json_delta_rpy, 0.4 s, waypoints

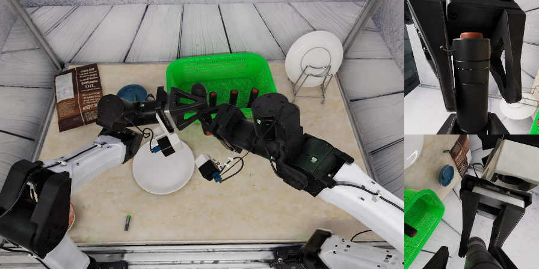R 286 -37 313, 63 68 -36, 2 46 89, 44. L 320 -24 318, -8 -98 17, -5 -17 -98, 27. Camera -24 -5 800, 49 -3 -87, -8 -100 -1

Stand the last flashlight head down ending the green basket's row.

{"right": {"position": {"x": -0.2, "y": 0.9, "z": 1.6}, "rotation": {"roll": 0.2, "pitch": -0.1, "yaw": 0.3}, "grip": 0.46}, "left": {"position": {"x": 1.7, "y": -1.3, "z": -3.3}, "rotation": {"roll": 0.2, "pitch": 0.7, "yaw": 0.7}, "grip": 0.00}}
